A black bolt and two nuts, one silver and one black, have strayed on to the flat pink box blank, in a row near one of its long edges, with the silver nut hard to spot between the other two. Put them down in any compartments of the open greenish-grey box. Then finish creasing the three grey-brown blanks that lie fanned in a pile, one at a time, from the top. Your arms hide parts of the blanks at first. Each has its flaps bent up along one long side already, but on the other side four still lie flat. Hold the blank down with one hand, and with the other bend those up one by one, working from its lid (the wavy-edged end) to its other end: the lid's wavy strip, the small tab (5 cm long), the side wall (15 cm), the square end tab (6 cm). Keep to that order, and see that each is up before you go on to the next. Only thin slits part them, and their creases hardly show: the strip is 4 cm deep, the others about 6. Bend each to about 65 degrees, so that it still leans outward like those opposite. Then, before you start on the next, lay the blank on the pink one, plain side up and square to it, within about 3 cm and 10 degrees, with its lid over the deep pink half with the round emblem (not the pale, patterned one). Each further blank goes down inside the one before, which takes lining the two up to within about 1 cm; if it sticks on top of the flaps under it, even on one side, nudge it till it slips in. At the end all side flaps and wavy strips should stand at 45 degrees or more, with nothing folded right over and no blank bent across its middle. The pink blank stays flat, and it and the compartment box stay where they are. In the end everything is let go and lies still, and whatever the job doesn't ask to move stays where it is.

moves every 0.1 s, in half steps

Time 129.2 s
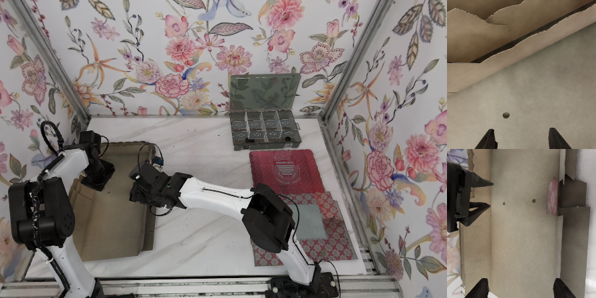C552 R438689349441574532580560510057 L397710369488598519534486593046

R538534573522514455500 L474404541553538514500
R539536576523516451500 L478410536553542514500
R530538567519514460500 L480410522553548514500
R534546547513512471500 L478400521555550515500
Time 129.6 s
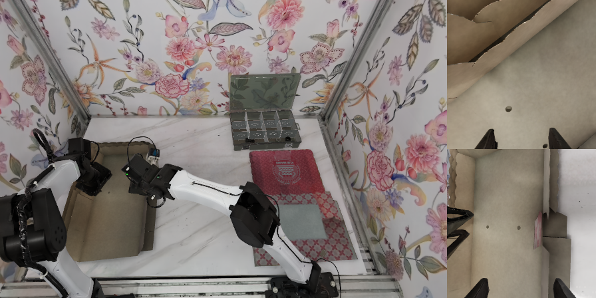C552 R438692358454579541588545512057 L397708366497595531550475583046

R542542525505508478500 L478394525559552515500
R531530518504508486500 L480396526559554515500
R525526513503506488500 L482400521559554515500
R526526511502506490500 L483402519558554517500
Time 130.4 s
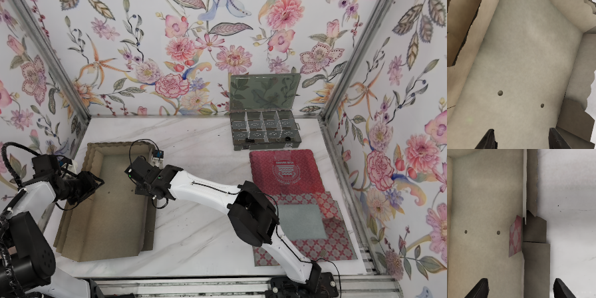C552 R442696360461581544592538511057 L397700360525580554576449541046

R504500506 L488428512555548519500
L486442511550540520500
L487446514543528521500
L482450523536518522500
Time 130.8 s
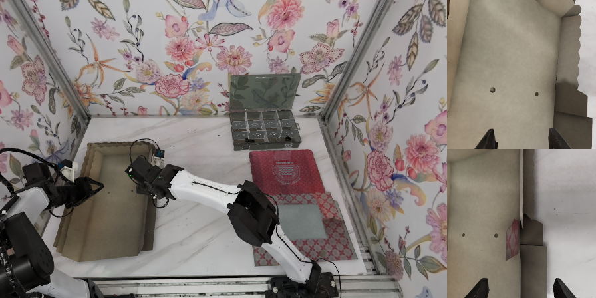C552 R443696361462581545592538510057 L398700358536574557579444523046

L477454527534510523500
L473460527530506522500
L471466527528504521500
R496498498 L468468528526502520500
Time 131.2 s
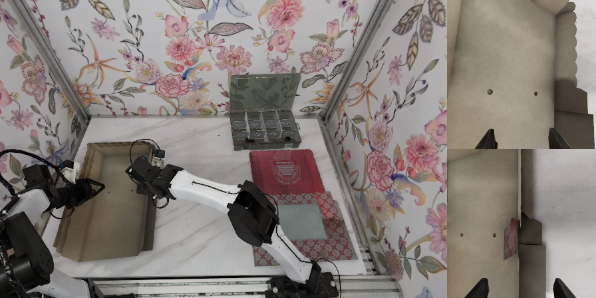C552 R443697361463581545592537510057 L399700358538572559581443517046

R496496498 L468472528524500521500
R496494500 L468470528524500521500
R496494500 L468464528524500521500
R496496498 L468460528524500521500
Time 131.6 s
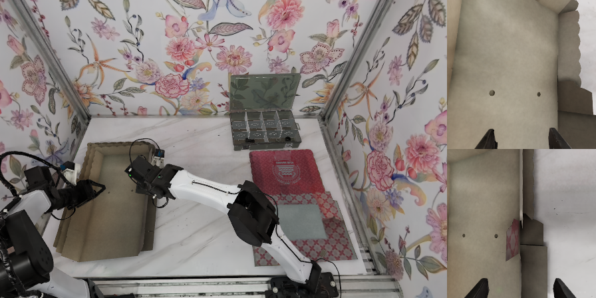C552 R443696361462581545592538510057 L399702358538571559581443516046

L468458528524500521500
L469458526522500520500
L469460526523500518500
L473460523521498518500
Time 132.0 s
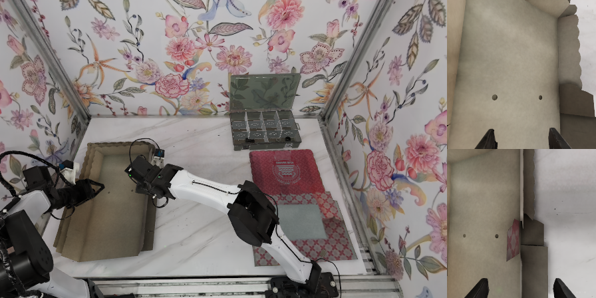C552 R443696361462581545592538510057 L397701359536570561582445514046

L479464519517498516500
L485468513512500512500
L490480509508500508500
L494494504
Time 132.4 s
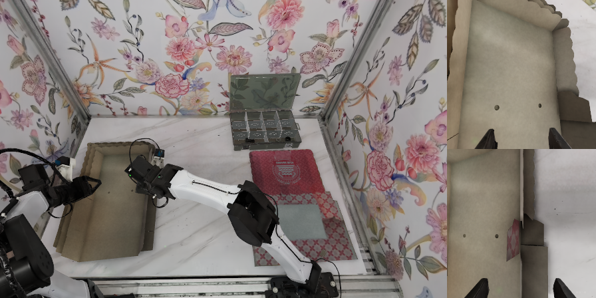C552 R443696361462581545592538510057 L396698361533568566585448510046

L494498504
L495498502
L497498503
hold
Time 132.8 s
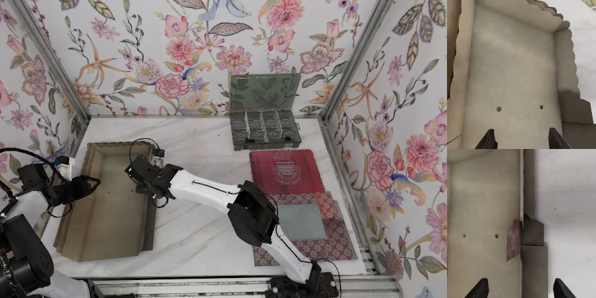C552 R443696361462581545592538510057 L395697361532568566586449510046

hold
hold
hold
L501504498
L501504498
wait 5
R488514519
R479526534
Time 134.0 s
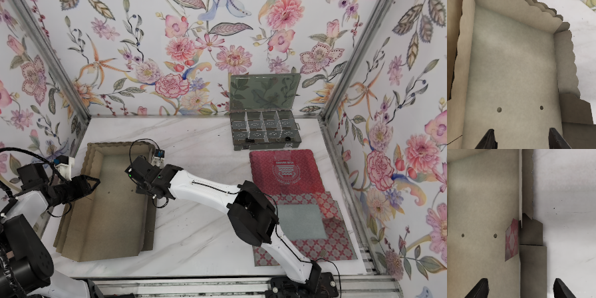C552 R442697361462581545592537509057 L395697361532568566586450510046

R476528535
R479528534
R481518529
R475506526504496506500
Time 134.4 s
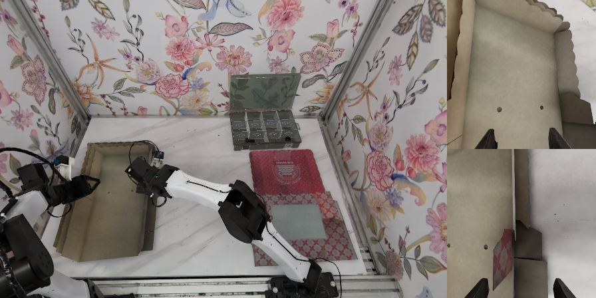C552 R440705365465583544593536508057 L395697361532568566586449511046

R478500521504496506500
R482500516504496506500
R483498514504496506500
R481500514504496506500
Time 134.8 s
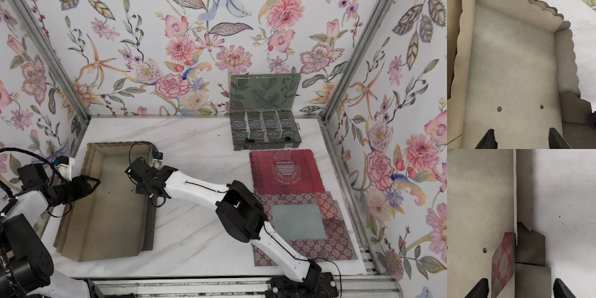C552 R439707366464582544593537508057 L395697361532568566585449511046

R484504513505498504500
R484510513
R484508511
R484500511505498504495
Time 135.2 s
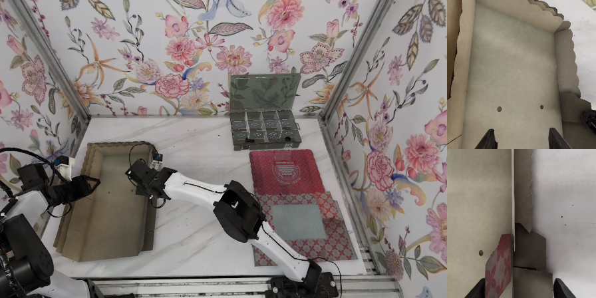C552 R439710366464582544593536508056 L395697361532568566585449511046

R487492510504498506495
R487488510505498504490
R490490509503498503490
R490490509503498503490
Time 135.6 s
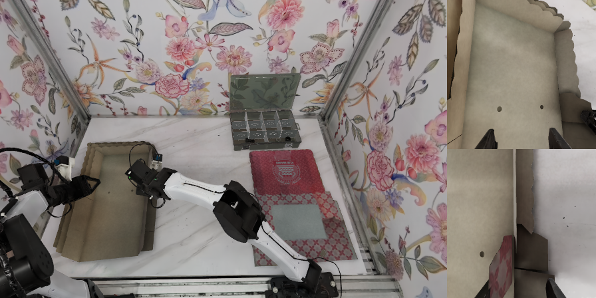C552 R438710366463582544593537509044 L395697361532568566585449511046

R490490509503498503490
R492490508503498503490
R493492506503498503490
R496494505502498501490
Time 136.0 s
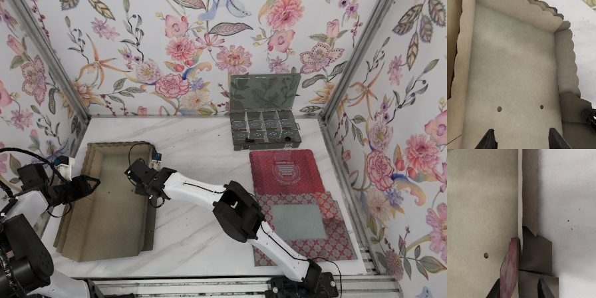C552 R437709367462581544592538510028 L395697361532568566585449511046

R498496504500500500490
R501498503500500500490
R504502500498500499490
R505506498499500497491
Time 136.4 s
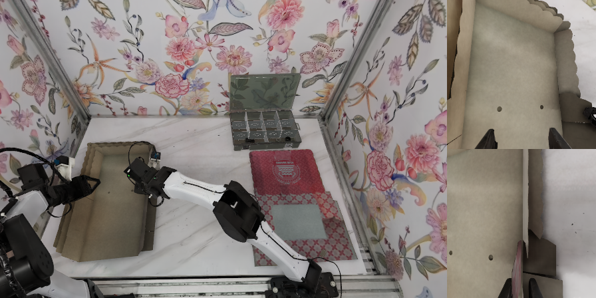C552 R436708368461580545592539510013 L395697361532568566585449511046

R505506498499500497494
R505506498
R505506498
R505506498
R505506498
R505506498
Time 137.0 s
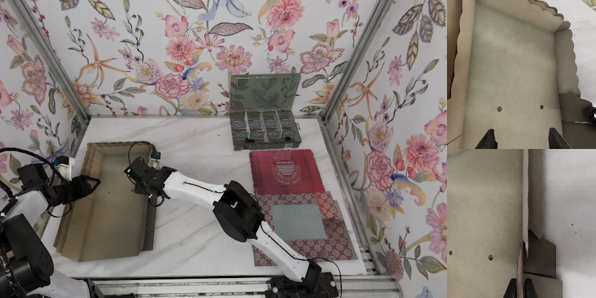C552 R436708368461580545592539510008 L395697361532568566585449511046

R505506498499500497520
R503504499498500499520
R503500499500500500511
hold
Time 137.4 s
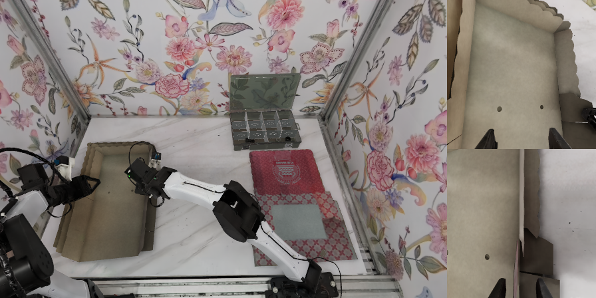C552 R437710367462581544592538510027 L395697361532568566585449511046

hold
R495490502
R495488502
R495488502
R495488502
R495488502
R495488502
R495488502
R495490502
R495490502
R495490502
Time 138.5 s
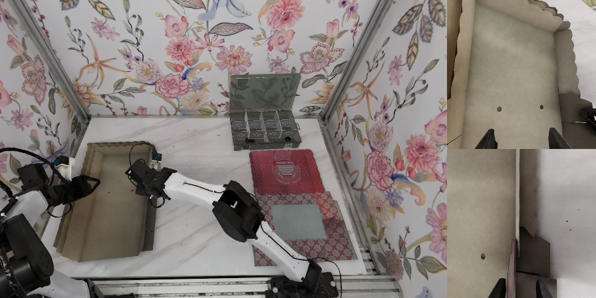C552 R437711367462582544592537510027 L395697361532568566585449511046

R497490501
R497490501
R497492501
R497492501
R497492501
R498492499
R500496500
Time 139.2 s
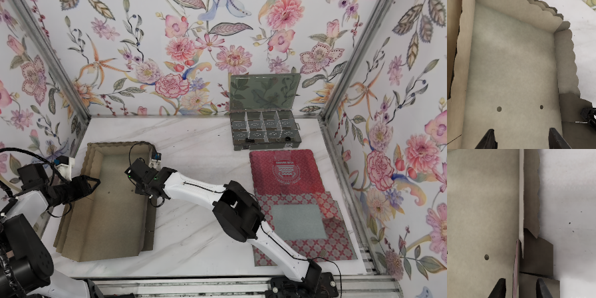C552 R437710367462581544592538510027 L395697361532568566585449511046

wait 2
R503496482
R506496466
R509496449
R509494443
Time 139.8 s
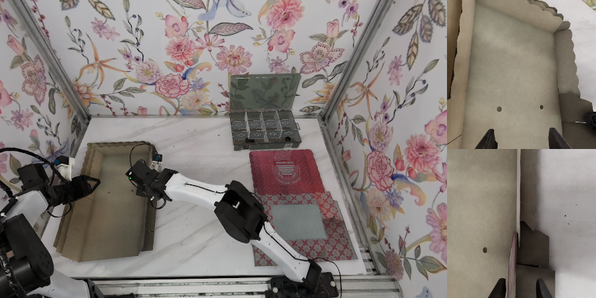C552 R438709364461581544592538511027 L395697361532568566585449511046

R507496440
R508498440
R510504463500506500495
R510504482500506500495
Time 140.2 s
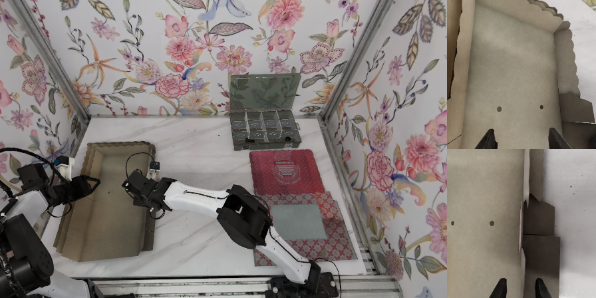C552 R438707356460581543592538513026 L395697361532568566585449511046

R508506497501508498494
R510510498501506498494
R510510498501506498494
R512510498501506498494
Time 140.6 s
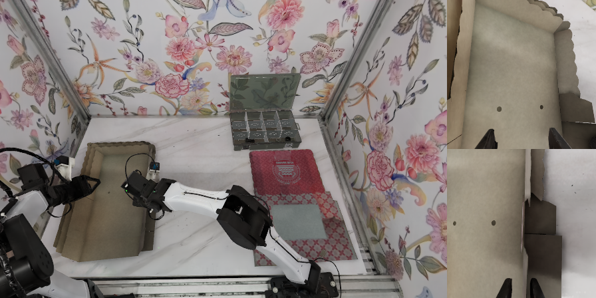C552 R438707355460581544591539511016 L395697361532568566585449511046

R510508498501504498494
R507502499501504498494
R502498501500502500495
R500496500500500500495
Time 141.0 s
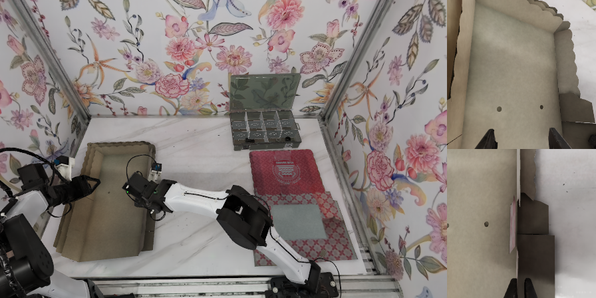C552 R439708356462581545592538509006 L395697361532568566585449511046

R498498499500500500495
hold
hold
hold
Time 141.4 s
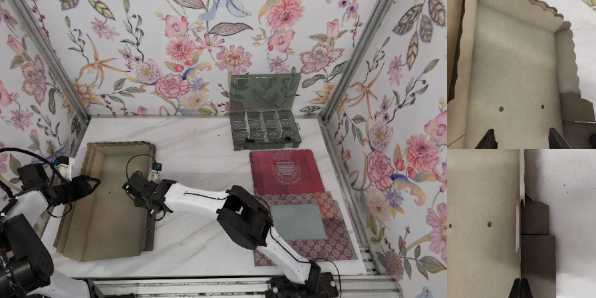C552 R439708356462581545592538509002 L395697361532568566585449511046

hold
R508486497502498490500
R515472496502498481500
R529466498502500481500
R543472497502498481500
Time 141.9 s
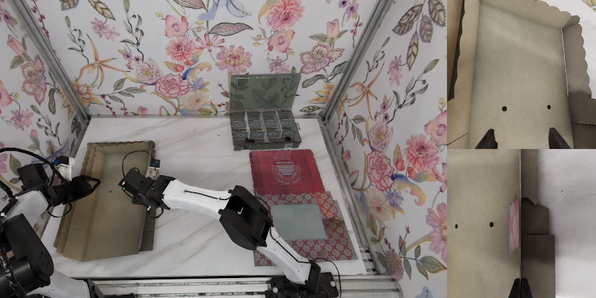C552 R440702356465582546593535509002 L395697361532568566585449511046

R564498497502498481500
R574504501501498483500
R554508502501498487500
R546504509501498492500
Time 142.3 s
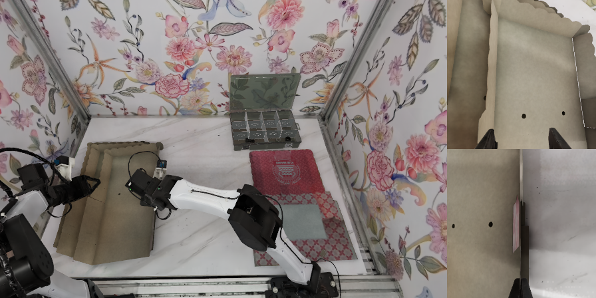C552 R448701354470584545595529510002 L395697361532568566585449511046

R543504512
R545506511
R529502513
R521500511
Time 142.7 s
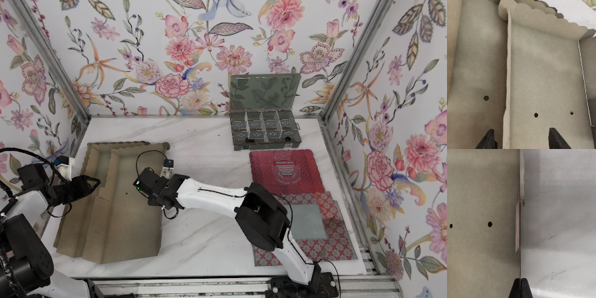C552 R454701354472585545596527510002 L395697361532568566585449511046

R518502510
R520504509
R520502509
R520502509
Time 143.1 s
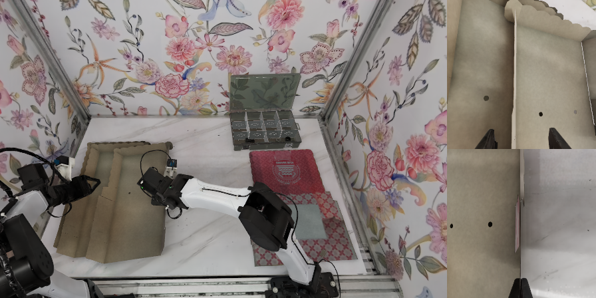C552 R457701355472584546596527509002 L395697361532568566585449511046

R520502509
R514504508
R508504508
R502504505
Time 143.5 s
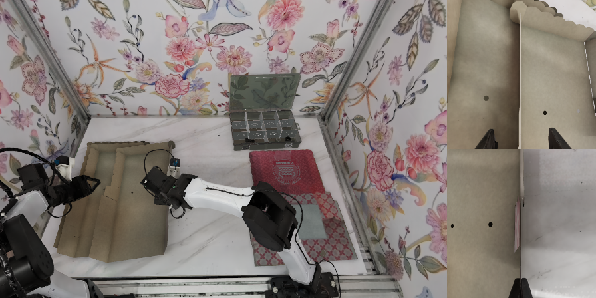C552 R459701355472584546596527509002 L395697361532568566585449511046

R503506503
R503506503
R501504503
hold
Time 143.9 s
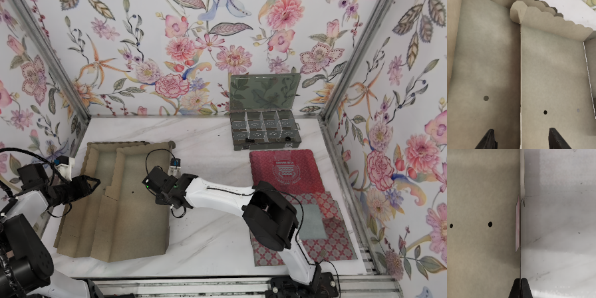C552 R460701356472584546596527510002 L395697361532568566585449511046

hold
hold
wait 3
L513526506500498500500
L525552513
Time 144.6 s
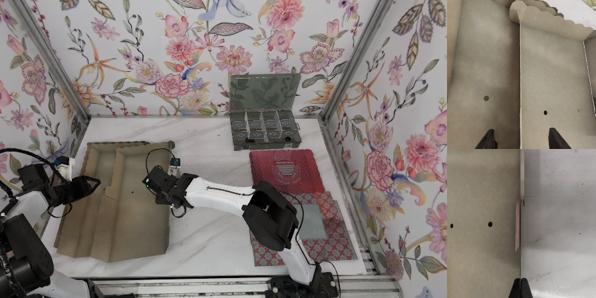C552 R460701356471584546596527511002 L395699361532568566585449511046

L532570516
L534566521
L526552525506494507500
L509524524507494509495
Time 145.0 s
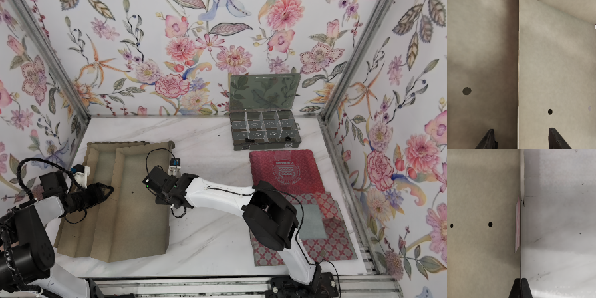C552 R460701356471584546596527511002 L403711361536569563583446512045

L495506522507494509495
L485494520507494509494
L487494516505494509494
L488496512505496509494
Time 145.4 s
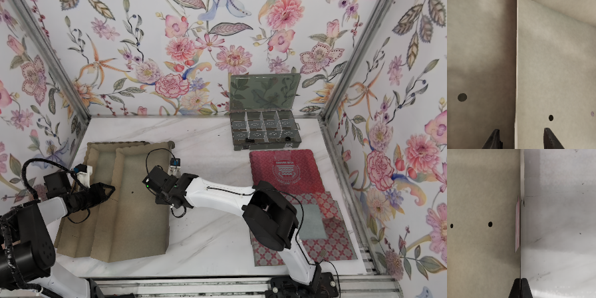C552 R460701356471584546596527511002 L403711363534568565584447512036

L492498509503496508494
L492498508502496505494
L496500505501498503494
L499500502501500503494
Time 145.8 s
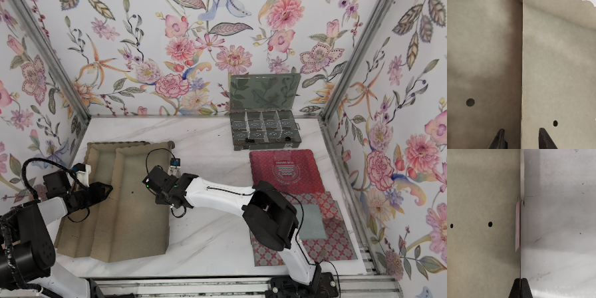C552 R460701356471584546596527511002 L402711364531568566585449513028

L502500501500500500494
L503500499500500500494
L503500499500500500494
L501500498500500500494
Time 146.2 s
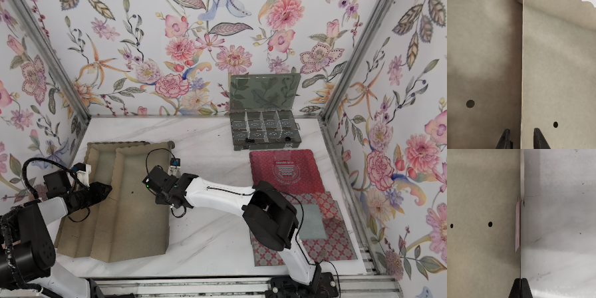C552 R460701356471584546596527511002 L402711364530568567585449513019

L501500498500500500494
L501500498500500500494
L501500498500500500494
L501498498500500500495
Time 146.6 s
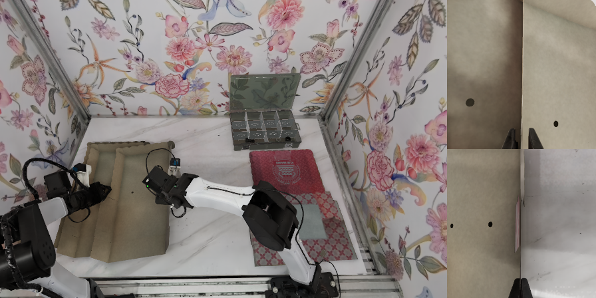C552 R460701356471584546596527511002 L402711364530568566585449513011

L500498500500500500495
L500498500500500500495
L500498500500500500495
hold
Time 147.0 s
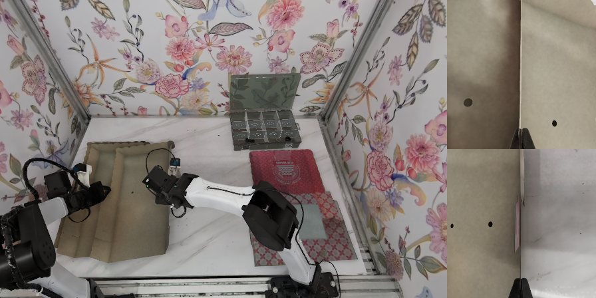C552 R459701356471584546596527511002 L402711364531568566585449513002

hold
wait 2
R509494500500500504500 L503482497499500506507
R514490497499500508500 L508468497500500511500
R518488495500500511500 L511458494499500513500
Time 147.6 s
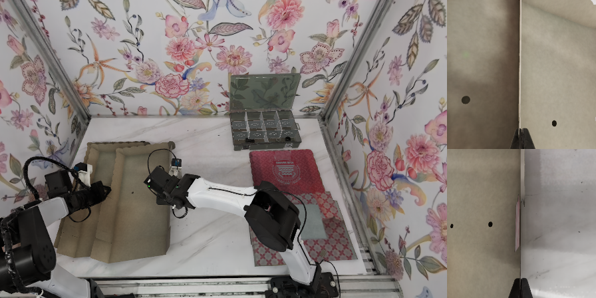C552 R461701355469584545595529511002 L404709363530569566586451513002

R514488497500500511500 L505466498500500511500
R509492500498500510500 L503472499500498509500
R508496501499500508500 L502476501499498508500
R511498500499502508500 L501472503500498509500
